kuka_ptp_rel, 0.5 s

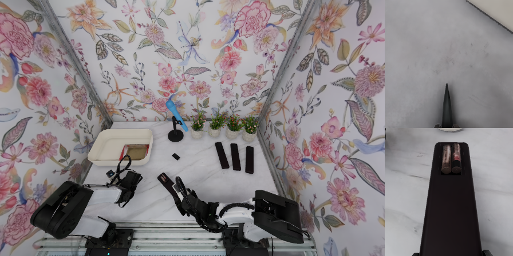R joints 71 80 21 26 23 14, 170 2 84, 62 61 -50, 70 -71 0, 47. L joints -20 84 18 -1 -47 -60, 249 346 17, 50 60 -62, 76 -65 -1, 10. Camera -112 -68 870, 68 0 -73, 0 -100 0

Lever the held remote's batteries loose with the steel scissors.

R: GRIP(1.0)
L: PTP_REL {A1 -0.05, A2 -1.20, A3 0.27, A4 -2.32, A5 0.21, A6 0.50}
L: GRIP(49.3)
